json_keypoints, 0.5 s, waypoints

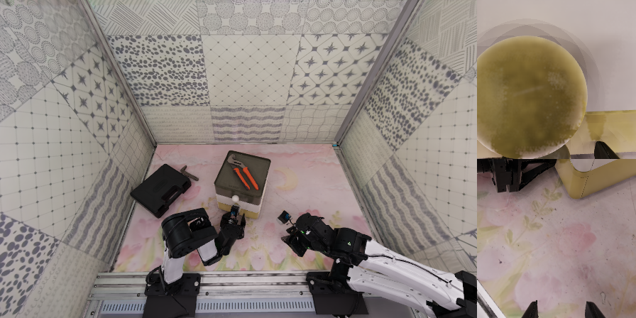R 135 -125 133, 39 44 -81, 74 -67 -1, 36. L 264 62 35, 89 -29 -35, -32 -95 -2, 55. Camera -101 57 878, 64 0 -77, -1 -100 0
{"right": {"points": [88.9, -177.8, 230.4, 114.3, -106.6, 133.1, 156.1, -144.2, 132.6]}, "left": {"points": [157.2, 97.2, 77.6, 251.9, 26.3, 34.8, 275.9, 97.7, 36.1]}}

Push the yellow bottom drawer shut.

{"right": {"points": [89.0, -177.6, 230.2, 114.1, -106.1, 132.9, 156.4, -144.1, 132.5]}, "left": {"points": [157.4, 96.5, 80.3, 252.7, 24.6, 40.6, 276.8, 96.2, 40.5]}}
